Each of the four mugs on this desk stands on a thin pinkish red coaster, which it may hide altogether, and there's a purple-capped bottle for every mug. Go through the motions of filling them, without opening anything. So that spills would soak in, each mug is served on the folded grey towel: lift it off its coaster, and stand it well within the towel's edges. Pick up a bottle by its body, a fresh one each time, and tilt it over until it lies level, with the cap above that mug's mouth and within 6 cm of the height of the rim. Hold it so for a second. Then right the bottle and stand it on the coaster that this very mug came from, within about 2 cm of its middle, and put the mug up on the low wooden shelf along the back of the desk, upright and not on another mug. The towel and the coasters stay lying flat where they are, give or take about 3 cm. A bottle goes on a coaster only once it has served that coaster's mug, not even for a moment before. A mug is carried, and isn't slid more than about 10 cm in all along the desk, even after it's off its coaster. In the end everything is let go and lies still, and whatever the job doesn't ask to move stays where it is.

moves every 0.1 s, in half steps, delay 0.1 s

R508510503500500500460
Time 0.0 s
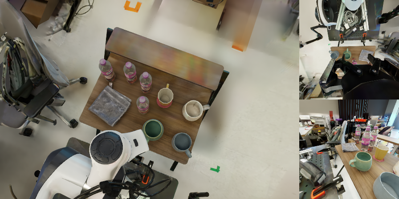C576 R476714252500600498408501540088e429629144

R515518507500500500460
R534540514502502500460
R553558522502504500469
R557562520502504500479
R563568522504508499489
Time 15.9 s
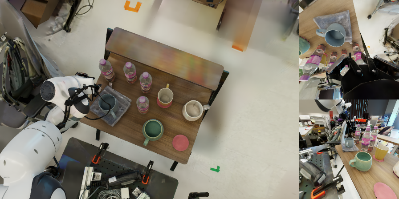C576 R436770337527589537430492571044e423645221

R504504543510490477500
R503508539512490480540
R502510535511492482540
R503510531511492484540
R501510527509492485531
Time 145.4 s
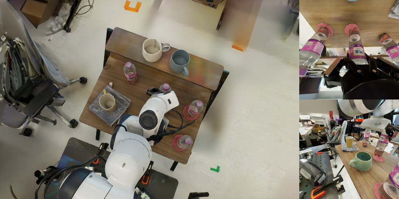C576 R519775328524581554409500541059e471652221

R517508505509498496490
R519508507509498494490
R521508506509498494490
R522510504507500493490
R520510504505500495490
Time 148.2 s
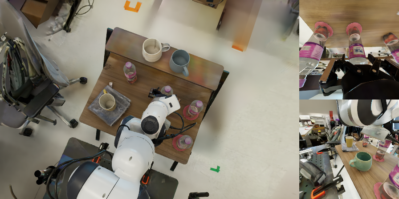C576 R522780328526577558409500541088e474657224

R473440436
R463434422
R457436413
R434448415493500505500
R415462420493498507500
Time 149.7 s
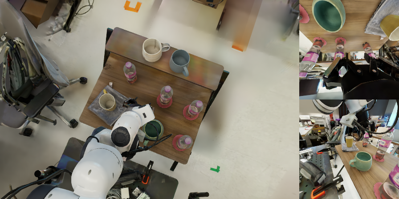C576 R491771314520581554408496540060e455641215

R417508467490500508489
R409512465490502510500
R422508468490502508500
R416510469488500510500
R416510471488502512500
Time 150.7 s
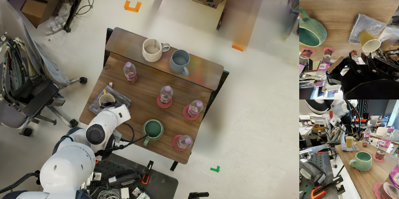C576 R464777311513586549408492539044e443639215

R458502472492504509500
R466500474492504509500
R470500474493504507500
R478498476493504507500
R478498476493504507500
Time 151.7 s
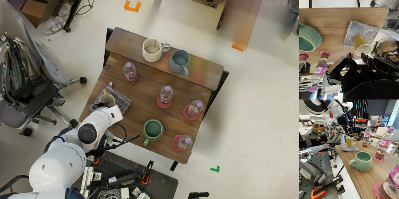C576 R455778310511587547408491539044e438639215

R490496478495504505500
R492496478495504505500
R492496478495504505500
R491496480495502505500
R492494486
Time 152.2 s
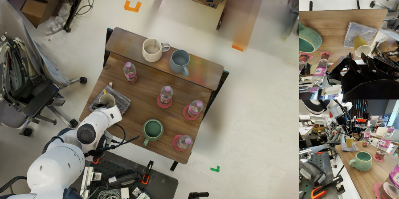C576 R454778309511588546409490540044e438639215

R496494491
R496496497
hold
R500504502
R499504504
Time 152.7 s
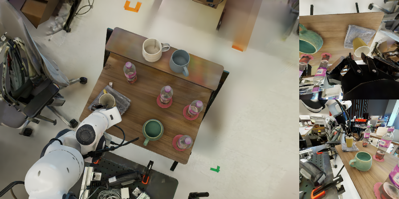C576 R454777307510589545409489541044e438637212

R501504504
R501504504
R503504505
R503504505
R503504505
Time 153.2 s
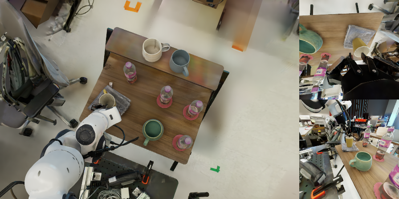C576 R453777307510589545409489540044e438637212

R503504505
R501504504
R499504504
R499504504
R499502506
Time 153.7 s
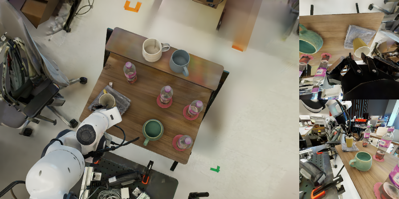C576 R454777307510589545409490541044e438637213

R501500506
R501498506
R501498504
hold
hold
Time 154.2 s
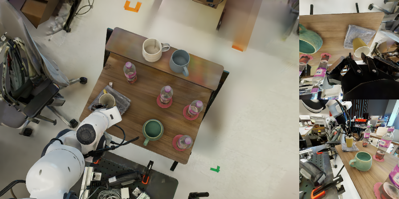C576 R454778307510589545409489540044e438638213

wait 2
R504522513
R506546523
R508564532
R511576539
R510568536
R506556534
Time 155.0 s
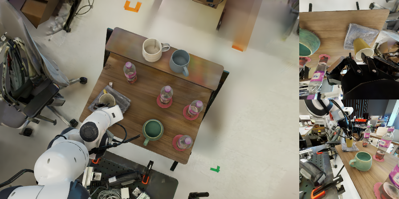C576 R455785310510589545409490541044e440642220

R502534525
R499516516
R498502510
R497496506
R498496502
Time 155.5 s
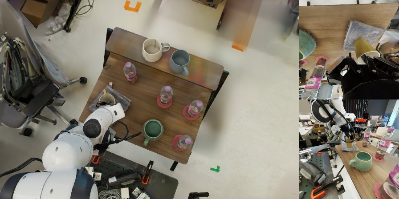C576 R455791314510589545409490541044e441648226

hold
hold
hold
R500498498500500500460
R500498498500500500460
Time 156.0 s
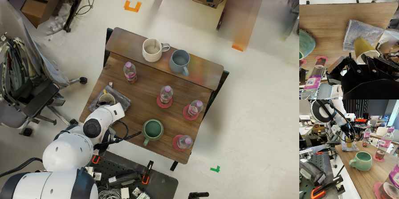C576 R455791314510589545409489540043e441648226

R500498498500500500460
R500498498500500500469
R500498498500500500480
R500498498500500500489
R500498498500500500492
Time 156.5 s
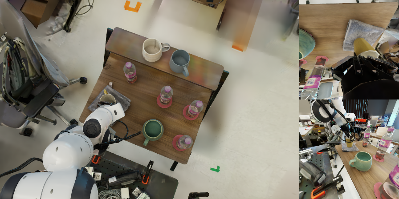C576 R455791314510589545409489540008e441648226

R500498498500500500492
R500498498500500500492
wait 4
R500488498
R500476498
R499456504
R498436510
R495416540500496500492
R492400566
R492394600498494500492
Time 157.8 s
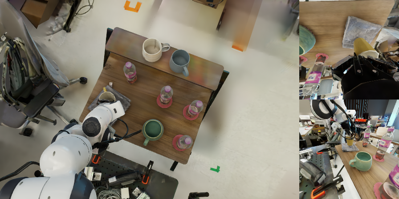C576 R455784317509588546409489540008e440645223

R493394627498494498492
R497412630
R502430622
R504448614
R504470588
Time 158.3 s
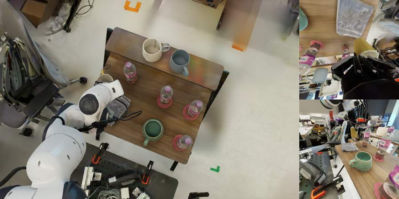C576 R456767335508588546409488539008e438642219

R506478591496500497492
R509480595496502497492
R511474608
R506478592
R509478597500506498492
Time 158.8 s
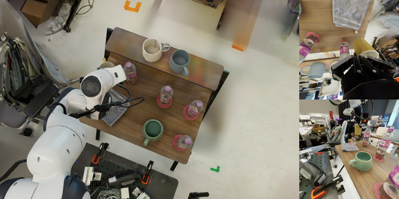C576 R459762348509589546409488540008e438645223

R513480600498508498492
R517480609498510498492
R510484591498506498492
R513486596501508496492
R517488599498510498492
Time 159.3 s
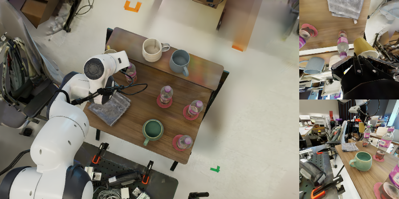C576 R463757361511589545411488544008e438652229

R522488604498514498492
R528490613498516498492
R532492617501518496492
R524498602501516496492
R523506596501516496492
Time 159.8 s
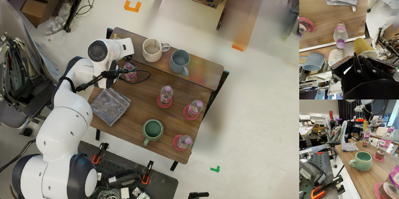C576 R470755374515589543416488553008e438661237

R519512587501514496492
R509510573501510496492
R507514564501508496492
R502516557498508498492
R495514548498506498492
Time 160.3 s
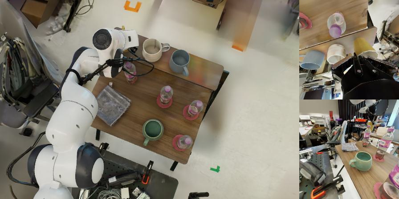C576 R477757383519589542422488561008e440673243

R491518541
R484518534
R479520529
R477520524
R476516522
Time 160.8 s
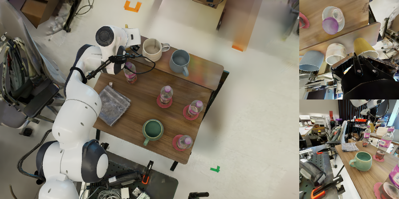C576 R479760387521589541424489564008e442680246

R476514520
R476514518
R476510518
R475508516
R474504518
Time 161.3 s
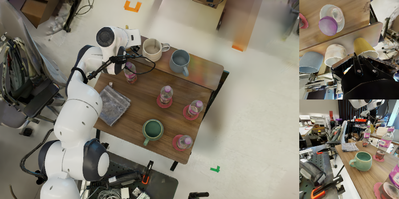C576 R479762387521589541424489564008e442682247

R474502518
R474500518
R475500516
R475500514
R480498511
